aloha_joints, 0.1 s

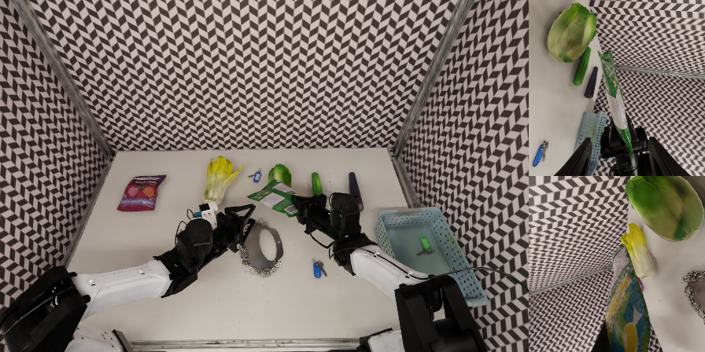R joints 15 80 36 29 -24 97, 378 -129 181, 74 63 -26, -33 1 -94, 10. L joints -46 84 38 37 -4 -95, 319 -8 199, 73 -67 -17, 18 -5 98, 54. Camera -109 -48 883, 64 0 -77, -1 -100 -1
[-0.811, 1.469, 0.667, 0.645, -0.064, -1.658, 0.57, 0.269, 1.393, 0.624, 0.501, -0.425, 1.685, 0.11]

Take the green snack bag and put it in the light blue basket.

[-0.747, 1.357, 0.564, 0.598, -0.037, -1.651, 0.58, 0.188, 1.245, 0.561, 0.340, -0.403, 1.604, 0.08]
